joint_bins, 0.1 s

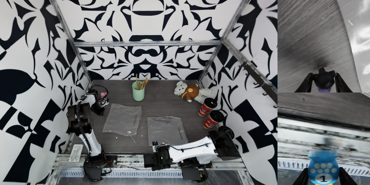R joints 95 88 53 -55 1 84, -20 -56 50, 0 1 -100, 18 -98 -1, 47. L joints 13 108 72 -49 1 46, 341 380 33, 5 1 -100, -54 -84 -4, 36. Camera -127 59 895, 62 0 -78, 0 -100 0

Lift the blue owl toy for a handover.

128 128 128 128 128 128 110 128 128 128 128 128 128 69
